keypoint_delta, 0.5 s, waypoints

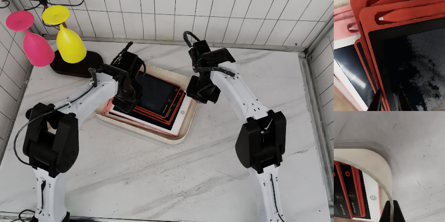R 124 803 423, -6 100 3, 93 7 -36, 3. L -108 830 426, 13 97 18, 54 -22 81, 19. Camera 877, 1 90 43, 100 -1 0

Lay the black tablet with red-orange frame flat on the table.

R496502493501500489493500494 L509506522523484545479510483
